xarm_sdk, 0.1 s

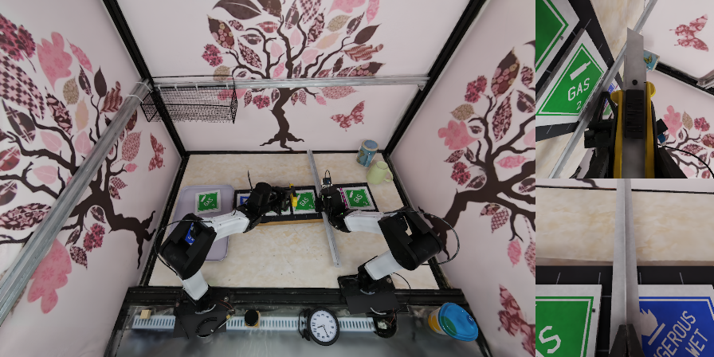R 363 -221 66, 82 -3 -58, -4 -100 0, 2. L 332 -68 156, 49 -80 -35, 45 -11 89, 40. Camera -148 54 902, 61 -4 -79, -10 -99 -3
right.set_servo_cartesian([362.8, -221.1, 65.9, 179.9, -54.9, -2.0])
right.set_gripper_position(21)
left.set_servo_cartesian([331.7, -67.8, 156.0, 111.4, 18.0, 38.2])
left.set_gripper_position(360)

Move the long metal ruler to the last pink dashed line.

right.set_servo_cartesian([362.1, -220.6, 98.1, 179.8, -54.7, -1.5])
right.set_gripper_position(0)
left.set_servo_cartesian([331.7, -67.7, 155.9, 111.4, 18.0, 38.3])
left.set_gripper_position(0)
